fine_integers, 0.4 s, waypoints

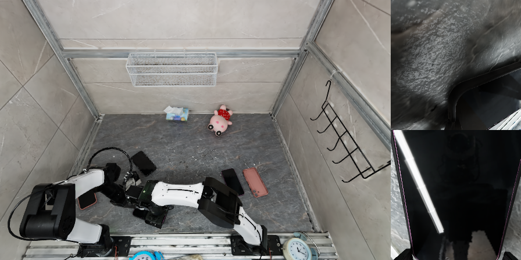R 112 86 31, -2 -2 -100, 95 -32 -1, 71. L 156 219 19, -21 -50 -84, -27 -80 54, 1. Camera -117 -57 888, 64 -1 -77, -1 -100 0
11214,8552,3105,25500,18270,-430,7075,15624,21901,1867,25439,-4299,-1712,113

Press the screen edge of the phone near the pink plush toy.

11165,8639,3202,25550,18307,-223,6860,14902,21484,-120,25355,-4667,-1680,0
